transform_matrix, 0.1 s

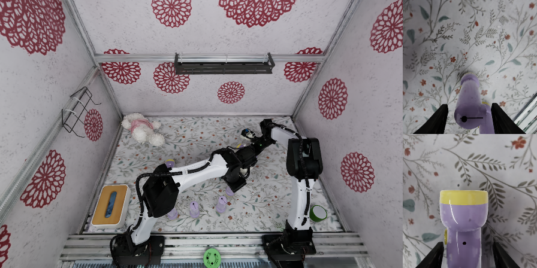R 449 -219 23, 11 41 -90, 70 -68 -22, 59. L 227 -92 120, 13 -21 -97, -85 -53 0, 59. Camera -131 53 888, 64 -1 -77, -1 -100 0
right matrix: 0.703 0.702 0.114 0.449 0.609 -0.677 0.414 -0.219 0.368 -0.221 -0.903 0.023; gripper: 0.059
left matrix: 0.512 -0.849 0.132 0.227 -0.823 -0.529 -0.207 -0.092 0.246 -0.002 -0.969 0.120; gripper: 0.059

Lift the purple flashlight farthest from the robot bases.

right matrix: 0.703 0.702 0.114 0.450 0.606 -0.676 0.419 -0.214 0.372 -0.226 -0.901 0.022
left matrix: 0.512 -0.849 0.132 0.225 -0.825 -0.529 -0.199 -0.090 0.238 -0.007 -0.971 0.115
